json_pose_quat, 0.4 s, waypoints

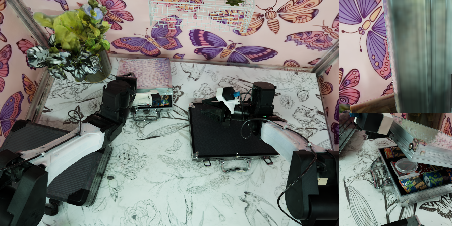R 480 -98 114, 15 97 -18, 99 -15 -2, 36. L 536 161 130, 89 -1 -45, -45 4 -89, 75. Camera 141 -17 775, 42 5 -91, 10 -100 -1
{"right": {"position": [0.480, -0.098, 0.114], "rotation": [0.421, -0.587, -0.495, -0.483], "gripper": 0.036}, "left": {"position": [0.536, 0.161, 0.130], "rotation": [0.377, -0.588, 0.615, -0.366], "gripper": 0.075}}

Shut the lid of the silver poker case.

{"right": {"rotation": [0.422, -0.587, -0.495, -0.482], "gripper": 0.034}, "left": {"position": [0.514, 0.159, 0.119], "rotation": [0.398, -0.579, 0.588, -0.401], "gripper": 0.072}}
